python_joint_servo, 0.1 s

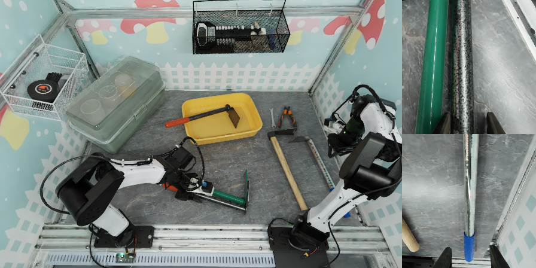R joints -29 106 91 -79 4 -38, 278 -476 127, -11 -3 -99, 14 -99 2, 34. L joints -43 90 37 -19 36 61, 143 40 23, -21 -61 -76, -95 31 2, 34. Camera -123 35 829, 57 0 -82, 1 -100 0
right.servo_j([-0.514, 1.850, 1.580, -1.378, 0.070, -0.661])
right.gripper.move(0.034)
left.servo_j([-0.745, 1.568, 0.648, -0.328, 0.629, 1.056])
left.gripper.move(0.034)

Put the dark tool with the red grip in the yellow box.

right.servo_j([-0.516, 1.857, 1.599, -1.404, 0.067, -0.663])
right.gripper.move(0.035)
left.servo_j([-0.755, 1.577, 0.657, -0.331, 0.602, 1.045])
left.gripper.move(0.035)
